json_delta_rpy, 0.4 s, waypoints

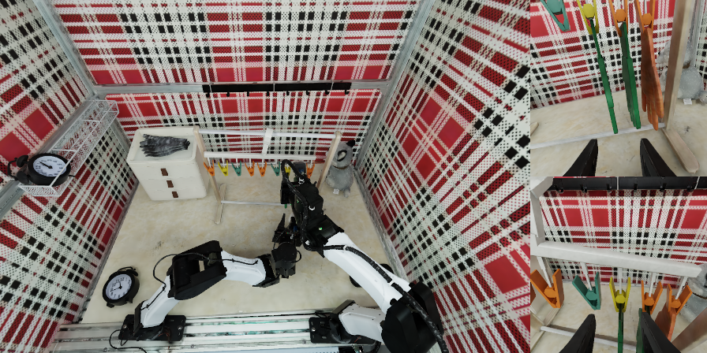R 386 -142 317, 98 16 -12, 16 -99 -1, 40. L 319 -145 164, 99 -12 1, -11 -98 -15, 36. Camera -122 -62 885, 67 1 -75, 1 -100 0

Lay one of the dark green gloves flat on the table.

{"right": {"position": {"x": 0.0, "y": 0.1, "z": 0.0}, "grip": 0.47}, "left": {"position": {"x": 119.7, "y": 5.9, "z": 3.8}, "rotation": {"roll": -9.4, "pitch": -3.2, "yaw": 11.0}}}
